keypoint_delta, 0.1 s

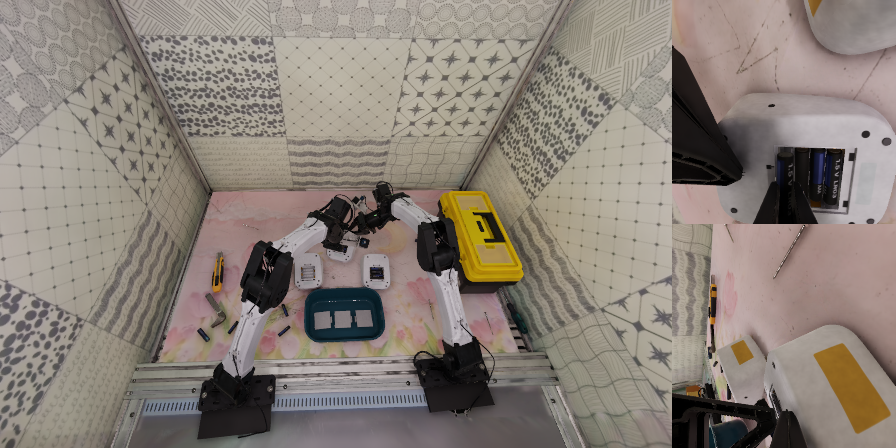R 66 839 601, -82 56 -12, 50 81 32, 0. L 37 843 563, 26 90 35, -29 42 -86, 9. Camera 902, 2 80 61, 100 -2 0

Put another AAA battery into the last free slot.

R502505499503508502504507501 L501507502503496506498504491
